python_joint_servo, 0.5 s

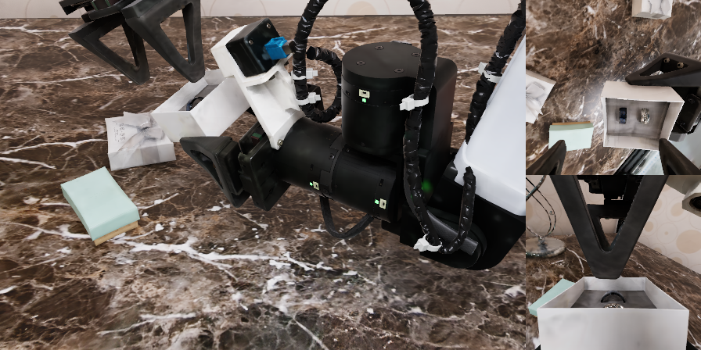R joints 54 109 29 74 3 -12, 269 51 110, 62 78 -11, 78 -59 20, 70. L joints -25 106 93 -76 25 16, 291 100 156, -14 -40 -91, -62 -68 40, 85. Camera -146 9 397, 76 0 -65, 0 -100 -1
right.servo_j([0.939, 1.900, 0.498, 1.287, 0.044, -0.207])
right.gripper.move(0.070)
left.servo_j([-0.430, 1.849, 1.629, -1.330, 0.437, 0.284])
left.gripper.move(0.085)

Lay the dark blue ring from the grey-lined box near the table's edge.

right.gripper.move(0.066)
left.servo_j([-0.428, 1.814, 1.615, -1.312, 0.486, 0.314])
left.gripper.move(0.084)
